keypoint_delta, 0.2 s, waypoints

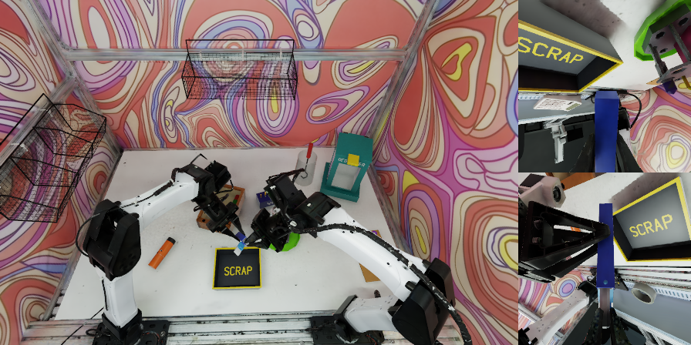R -24 660 307, -68 73 -4, 64 57 -51, 9. L -58 727 357, 60 70 -39, 71 -23 67, 16. Camera 874, 0 77 64, 100 0 0

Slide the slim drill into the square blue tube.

R498503502508508497497498506 L500503502488503488510496510
